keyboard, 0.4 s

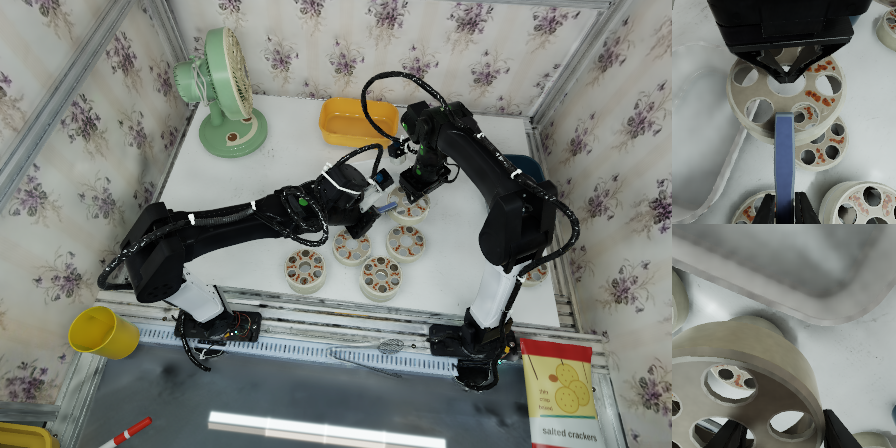R 202 743 497, 1 100 -1, 81 0 59, 42. L 89 718 431, 65 66 37, 50 -1 -87, 10. Camera 894, 0 87 49, 100 0 0

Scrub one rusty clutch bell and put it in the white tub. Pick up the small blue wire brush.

R> d5 s13 e25 x42 L> d13 r10 i1 e1 l1 x10
